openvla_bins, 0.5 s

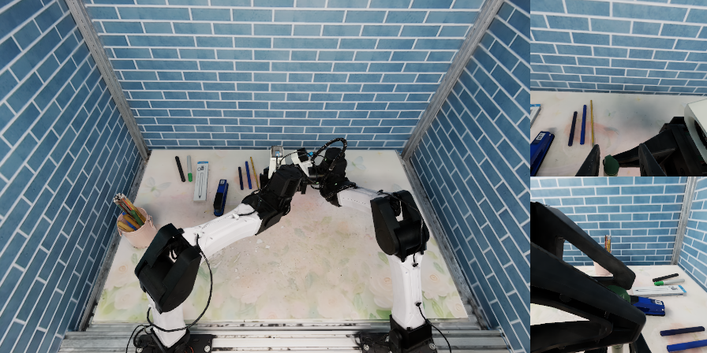R 38 1 886, -100 2 -3, -4 -76 65, 16. L 39 -26 850, 2 -55 83, 100 -3 -5, 33. Camera 888, 1 -64 -77

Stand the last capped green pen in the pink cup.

128 128 128 128 128 128 0 128 128 128 128 129 128 95
